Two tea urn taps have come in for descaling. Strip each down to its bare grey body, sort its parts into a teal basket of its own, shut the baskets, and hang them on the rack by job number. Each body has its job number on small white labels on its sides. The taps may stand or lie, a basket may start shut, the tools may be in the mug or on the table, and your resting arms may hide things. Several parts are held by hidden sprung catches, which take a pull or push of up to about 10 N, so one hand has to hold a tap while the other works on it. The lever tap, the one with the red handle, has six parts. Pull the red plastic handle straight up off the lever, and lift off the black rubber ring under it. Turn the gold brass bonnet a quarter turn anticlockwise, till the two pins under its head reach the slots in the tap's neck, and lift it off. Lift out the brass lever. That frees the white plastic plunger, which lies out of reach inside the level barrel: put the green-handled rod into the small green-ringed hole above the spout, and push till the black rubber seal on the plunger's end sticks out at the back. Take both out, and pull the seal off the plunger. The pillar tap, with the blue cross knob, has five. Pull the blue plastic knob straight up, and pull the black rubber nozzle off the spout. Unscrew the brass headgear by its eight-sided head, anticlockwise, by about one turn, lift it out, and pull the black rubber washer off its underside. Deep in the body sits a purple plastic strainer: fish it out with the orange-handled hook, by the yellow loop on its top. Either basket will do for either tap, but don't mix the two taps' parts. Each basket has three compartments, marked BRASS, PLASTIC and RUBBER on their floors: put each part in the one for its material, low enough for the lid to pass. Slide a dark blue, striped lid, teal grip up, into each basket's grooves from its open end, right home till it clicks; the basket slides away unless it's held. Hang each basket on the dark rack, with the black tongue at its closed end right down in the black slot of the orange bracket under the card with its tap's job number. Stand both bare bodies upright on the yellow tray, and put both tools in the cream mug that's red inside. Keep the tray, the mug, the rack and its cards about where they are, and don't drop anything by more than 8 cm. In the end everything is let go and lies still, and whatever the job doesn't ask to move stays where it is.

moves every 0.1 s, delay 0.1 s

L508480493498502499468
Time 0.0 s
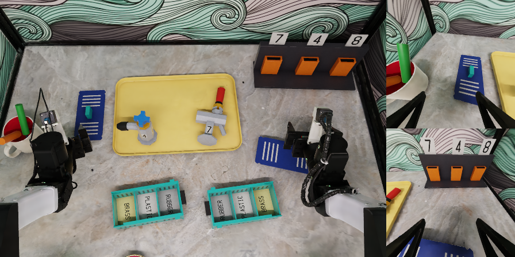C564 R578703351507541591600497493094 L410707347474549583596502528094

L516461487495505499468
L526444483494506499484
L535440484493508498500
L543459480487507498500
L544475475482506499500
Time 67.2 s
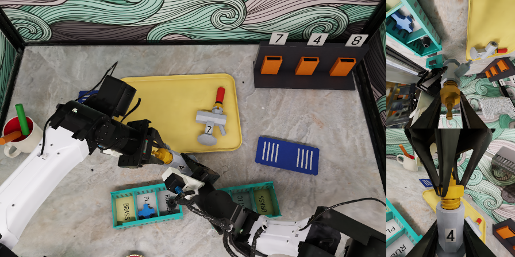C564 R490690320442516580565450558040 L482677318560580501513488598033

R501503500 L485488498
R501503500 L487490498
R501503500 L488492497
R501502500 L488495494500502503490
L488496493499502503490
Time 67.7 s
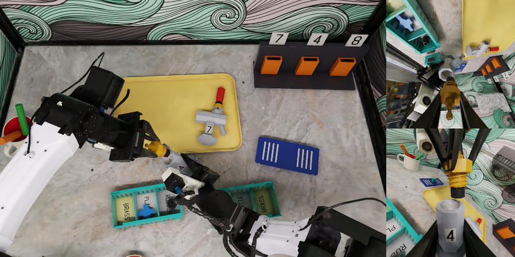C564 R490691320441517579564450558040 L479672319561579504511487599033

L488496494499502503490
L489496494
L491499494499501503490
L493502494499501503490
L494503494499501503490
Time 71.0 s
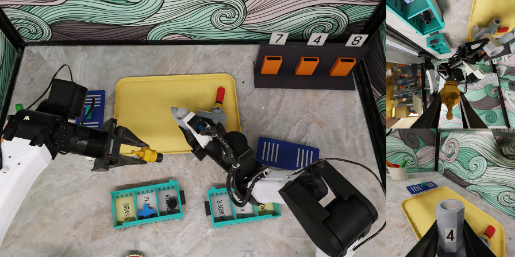C564 R493695351433518572569479569040 L475665313585553500508487599033

R461502525492492511490 L506483497502503488490
R461504524491492511490 L505486499501502491490
R459505521492493509490 L504488499501502493490
R457506518493494508490 L503490499501501494490
R456506516494494506490 L503491499501501495490
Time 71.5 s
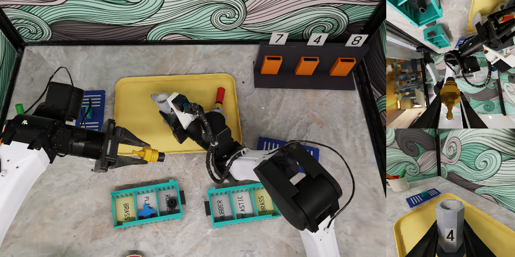C564 R480698363428515568568494573040 L476663313589545499508485599033

R453508512496494504490 L502492499500501496490
R453509511497495502490 L502495499
R454510511498497501490 L501497500
R457511510
R463512509
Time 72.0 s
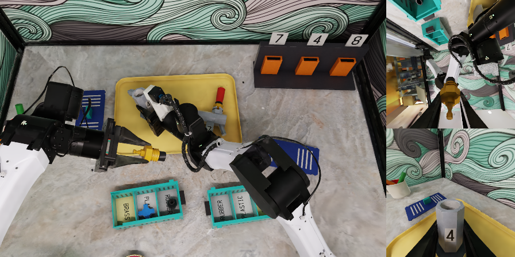C564 R462702369424515564564499576040 L477661312591541499509484598033

R470511507
R476509506
R485508504
R490507503
R493506501
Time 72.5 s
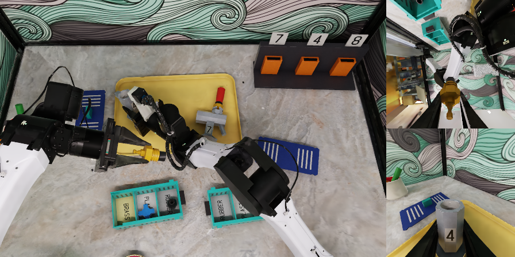C564 R453709371425517564565500576040 L477661312591541498509484598033

R494501501
R494498501502499502490
R494499500502498502490
R494502500502498502490
R494505500502498502490
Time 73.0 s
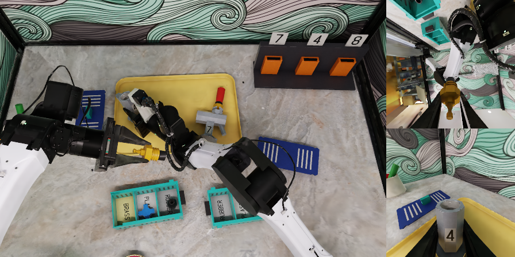C564 R453711372425517564565500576040 L477660312591541499509484598033

R494506499
R495506499
R495506498
R495506498
R495506498
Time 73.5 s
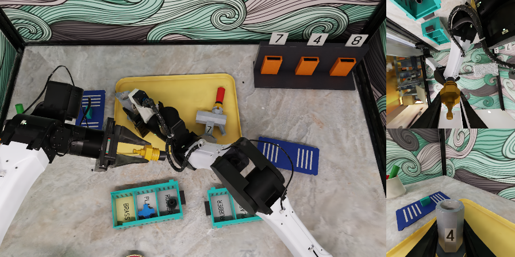C564 R453711372425514564565500576040 L477660312591541499509484598033

R496506498499499500527
R497506498499499499527
R498506497499499499524
R499504498
hold
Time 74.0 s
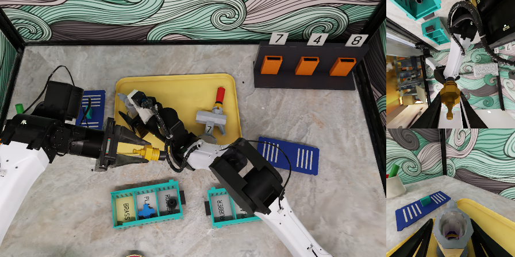C564 R452713372424514564565500576066 L477660312591541498509484598033

hold
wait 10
R510495492
R520490484
R527482477
R526457478504500504500
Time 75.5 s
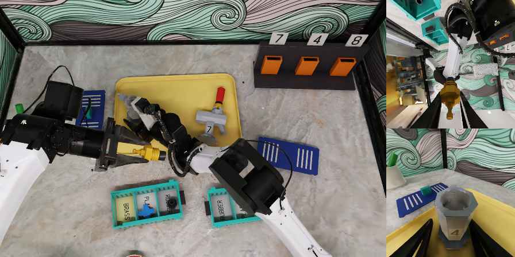C564 R456719367425521562564501577066 L477660313591541499509484598033

R523441482507497506479
R523432486509495508479
R523429490510493509489
R525431490510492508500
R525436487510491507500
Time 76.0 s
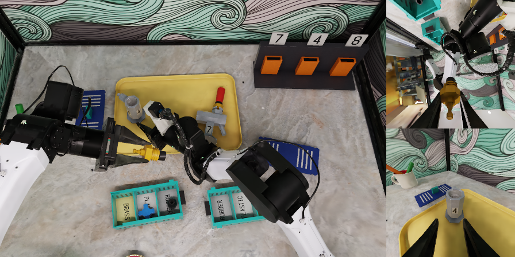C564 R465708359422520559560502580046 L477660313591541499509484598033

R524441483510491506500
R524443481510490505500
R525444479510490505500
R525445479509490505500
R526447477509490505500
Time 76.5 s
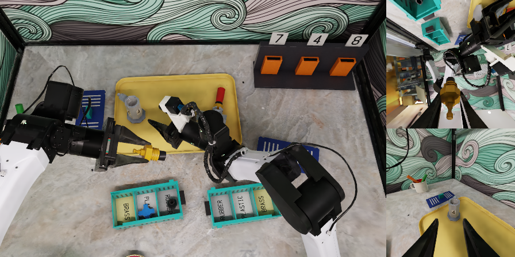C564 R475692354415513551552500586046 L477660313591541499509484598033

R526451475509490504500
R526456473508490504500
R527458472507490503500
R527460470507490503500
R527463470506490502500
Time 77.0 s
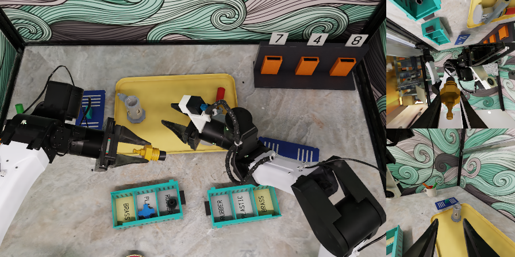C564 R485677345409506542542497591046 L477660313591541499509484598033

R527468467506490502500
R527472465505490501500
R526476465504491501500
R524478462504490501500
R523481460504490501500
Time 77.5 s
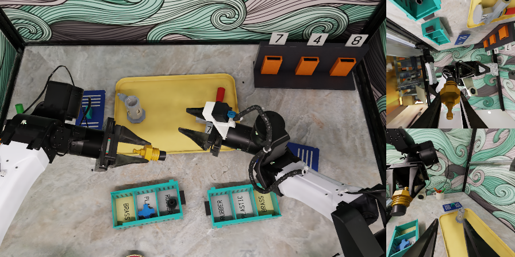C564 R495664334405499532532492595046 L477660313591541499509484598033

R522485459503491500500
R513493456503490500500
R504499455503490500500
R498506458503490500500
R498505471502493501500
